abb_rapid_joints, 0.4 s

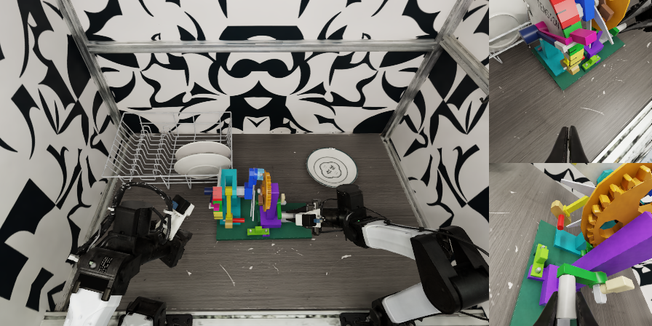R joints 16 87 32 20 -55 -66, 283 -81 122, 23 92 -33, 83 0 56, 16. L joints -11 38 52 -61 20 16, 172 207 227, 52 -48 -70, -61 -79 9, 0. Camera -125 73 887, 63 -2 -78, -1 -100 1
T_ROB_R: MoveAbsJ [15.9,86.9,31.7,20.4,-55.2,-65.5], vmax, fine, tool0;
T_ROB_R: g_MoveTo 16.1;
T_ROB_L: MoveAbsJ [-10.8,38.0,52.0,-61.4,20.4,15.9], vmax, fine, tool0;
T_ROB_L: g_MoveTo 0.0;

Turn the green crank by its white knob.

T_ROB_R: MoveAbsJ [16.0,86.9,31.7,20.1,-54.9,-65.5], vmax, fine, tool0;
T_ROB_R: g_MoveTo 4.3;
